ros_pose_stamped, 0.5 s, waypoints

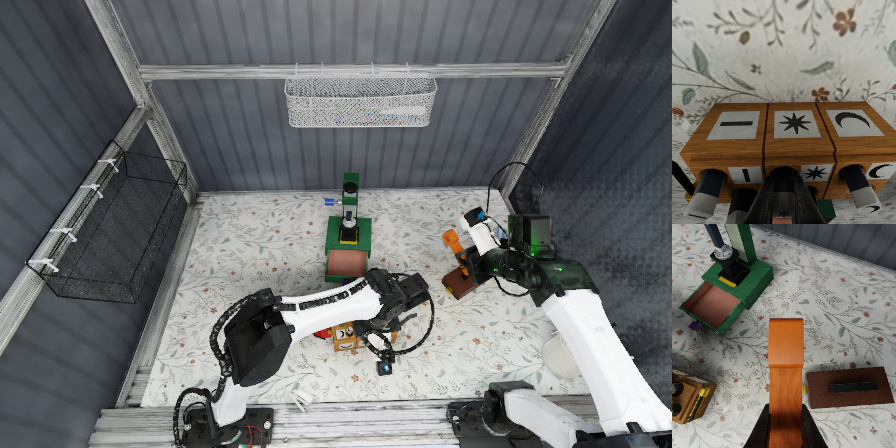R 296 -248 244, 65 30 -70, 42 -91 0, 20. L 192 -31 88, 16 5 -99, -12 99 3, 13. Camera -122 54 880, 63 -1 -77, -2 -100 -1
right_pose: {position: {x: 0.2961, y: -0.2477, z: 0.2435}, orientation: {x: -0.901, y: -0.198, z: -0.377, w: 0.086}}
right_gripper: {position: 0.0198}
left_pose: {position: {x: 0.1921, y: -0.0311, z: 0.0878}, orientation: {x: -0.059, y: 0.995, z: 0.022, w: 0.083}}
left_gripper: {position: 0.0126}

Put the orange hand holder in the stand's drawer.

right_pose: {position: {x: 0.2961, y: -0.2479, z: 0.2435}, orientation: {x: -0.901, y: -0.198, z: -0.377, w: 0.085}}
right_gripper: {position: 0.0000}
left_pose: {position: {x: 0.1920, y: -0.0304, z: 0.0868}, orientation: {x: -0.060, y: 0.995, z: 0.003, w: 0.086}}
left_gripper: {position: 0.0275}
